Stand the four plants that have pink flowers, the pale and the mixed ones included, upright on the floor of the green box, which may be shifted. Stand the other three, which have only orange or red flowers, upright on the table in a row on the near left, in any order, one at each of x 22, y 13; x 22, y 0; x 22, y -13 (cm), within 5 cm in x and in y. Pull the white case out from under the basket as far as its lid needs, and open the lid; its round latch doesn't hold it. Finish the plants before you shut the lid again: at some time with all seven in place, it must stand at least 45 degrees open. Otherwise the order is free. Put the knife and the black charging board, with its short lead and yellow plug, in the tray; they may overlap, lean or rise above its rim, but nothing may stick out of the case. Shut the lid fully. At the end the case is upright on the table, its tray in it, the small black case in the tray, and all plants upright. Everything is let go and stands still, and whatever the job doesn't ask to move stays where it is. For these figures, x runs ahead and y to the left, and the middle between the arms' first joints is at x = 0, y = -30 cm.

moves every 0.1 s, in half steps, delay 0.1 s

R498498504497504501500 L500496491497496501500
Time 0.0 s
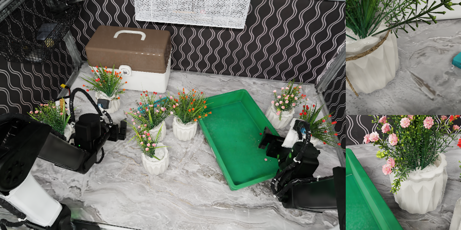C552 R587654354521525594597508476100 L440663375511541591599506485099

R498496505496508505500 L497494481496490500500
R495490515490520509500 L494482460489478500500
R495476526488530512500 L488470442487464499500
R497470531485540515500 L478468427486452498500
R504482526479548517500 L465480417481442498500
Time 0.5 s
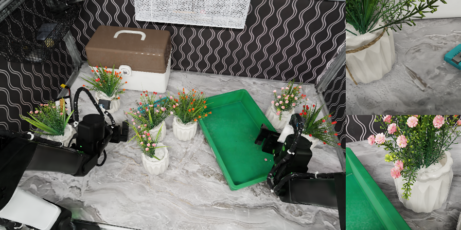C552 R585652357526530592595510470100 L443658370506543590599505491099

R512496518475554517500 L453494414482436501500
R514504513471558516500 L447494417488432503500
R518508514470560509500 L436486422498432504500
R517512516466560503500 L425478423507432503500
R522520514464558502500 L411474424513436501500
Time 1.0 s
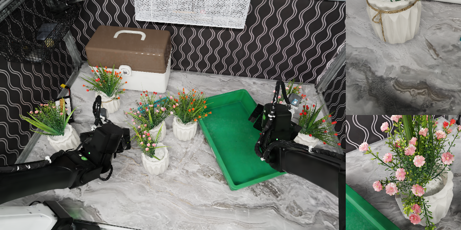C552 R583646367546543578582514444100 L441656354482550585598504519099

R523520512464558502500 L408470426515440500500
R526522509465558504500 L407468428518444499500
R523526508466556507500 L409470429517450501500
R524530506468552508500 L411472430515454500500
R528534501469550510500 L414472433515458500500
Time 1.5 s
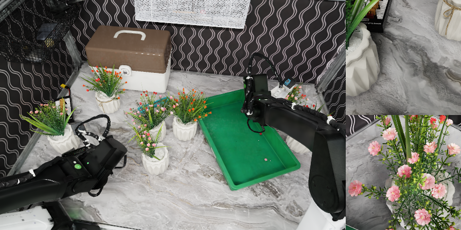C552 R585647377563557553560508420100 L428654341459546579588498547099

R537542495473540506500 L428474446514466504500
R544546489477530503500 L442474459513474506500
R554546482481520498500 L459476475509484509500
R551542490488512497500 L473476486508490508500
R543534502493508497500 L482476492508494508500
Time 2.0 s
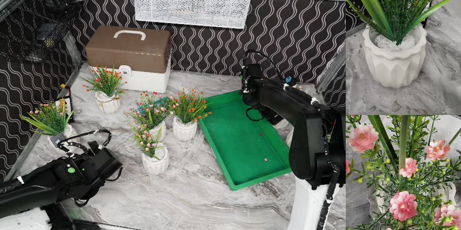C552 R590654380568566533543501410100 L419653333448545573580494560099

R535534509497504497500 L485478495507494510500
R532538512 L487478499507496510500
R531538514 L487478499507496510500
R530538511 L491480500505498509500
R529540508495498498500 L496486500
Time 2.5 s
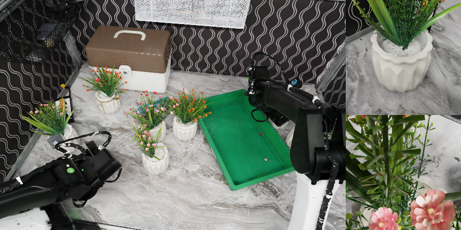C552 R597658382569565532540502409100 L417651332446542573578494562099

R527540508493498497500 L498492499
R525540507492498499500
R524536506494498499500
R521534507
R519528506
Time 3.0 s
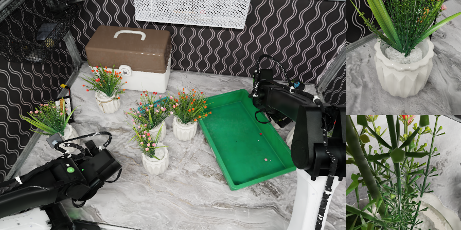C552 R602662384569566531541501409100 L416650332444540573578495562099

R515528505
R510524502495500498500
R507520499
R505518498495500498460
R505514498495500498460
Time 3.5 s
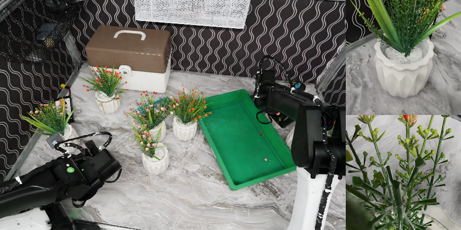C552 R603664385569566531541501409096 L416650332444540573578495562099

R505514498495500498460
R505514498495500498460
R505514498495500498460
R503506499
R501498498
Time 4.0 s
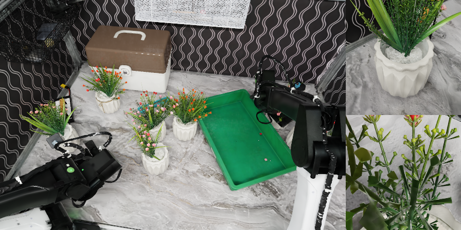C552 R603664385569565532541501409093 L416650332444540573578495562099

R498478499
R495460498
R493456497
R493444501
R493438506
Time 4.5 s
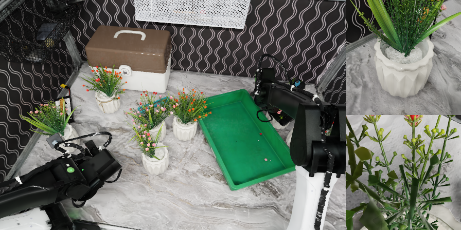C552 R603663385569567528541496409093 L416650332445540573578495562099

R494434508507502499490
R492438508510502498490
R492442508510502498490
R492444508510502498490
R491438509512502499490
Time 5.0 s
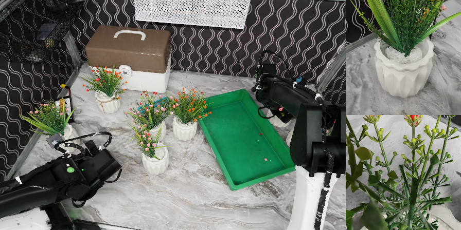C552 R603660385569568527541494409093 L416650332445540573578495562099

R491436511512502499490
R489438510512502499490
R490444509512502497490
R490452509512500497490
R490456507512502499490
